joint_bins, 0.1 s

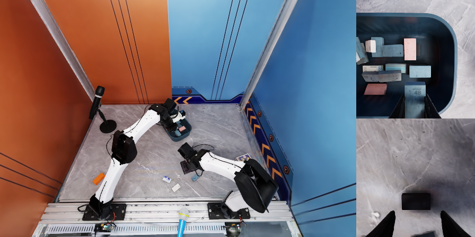R joints 43 84 43 -34 7 21, 220 -125 35, 29 10 -95, 36 -93 1, 63. L joints -34 142 138 -65 10 22, 448 -34 96, 20 -32 -93, -85 -52 0, 23. Camera -126 -61 874, 64 0 -76, -1 -100 -1

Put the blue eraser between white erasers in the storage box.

128 130 127 131 128 128 171 128 129 125 132 128 128 31
